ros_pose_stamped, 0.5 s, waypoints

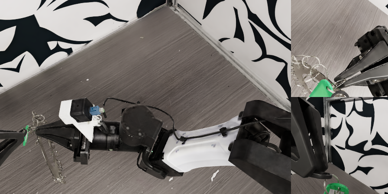R 434 19 238, 59 79 16, 80 -60 -2, 3. L 435 69 270, 14 -81 -58, -81 -43 40, 17. Camera 136 -4 753, 41 -30 -86, -59 -81 0
right_pose: {position: {x: 0.4335, y: 0.0193, z: 0.2383}, orientation: {x: -0.580, y: -0.285, z: -0.679, w: 0.347}}
right_gripper: {position: 0.0032}
left_pose: {position: {x: 0.4353, y: 0.0685, z: 0.2702}, orientation: {x: 0.802, y: -0.382, z: 0.265, w: 0.376}}
left_gripper: {position: 0.0168}

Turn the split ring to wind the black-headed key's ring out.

right_pose: {position: {x: 0.4320, y: 0.0209, z: 0.2387}, orientation: {x: -0.575, y: -0.293, z: -0.679, w: 0.351}}
right_gripper: {position: 0.0000}
left_pose: {position: {x: 0.4350, y: 0.0698, z: 0.2736}, orientation: {x: 0.803, y: -0.381, z: 0.271, w: 0.370}}
left_gripper: {position: 0.0095}
